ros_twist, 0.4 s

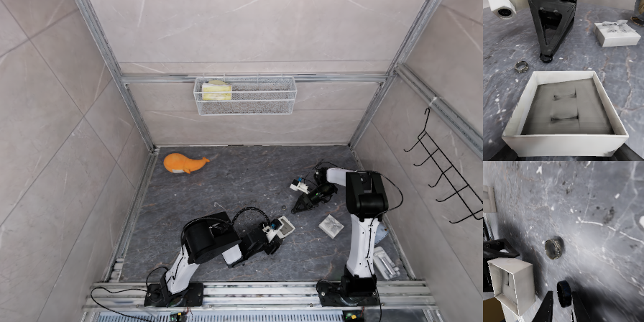R 328 -181 19, -26 70 -67, 38 -56 -74, 19. L 225 -82 18, 52 -74 -43, -82 -58 0, 69. Camera -122 67 901, 64 0 -76, 0 -100 0

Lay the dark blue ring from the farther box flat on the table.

right_twist: {linear: {x: 0.040, y: -0.048, z: 0.035}, angular: {x: -0.12, y: -0.12, z: 0.02}}
right_gripper: {position: 0.019}
left_twist: {linear: {x: 0.000, y: 0.000, z: 0.000}, angular: {x: 0.00, y: 0.00, z: 0.00}}
left_gripper: {position: 0.066}
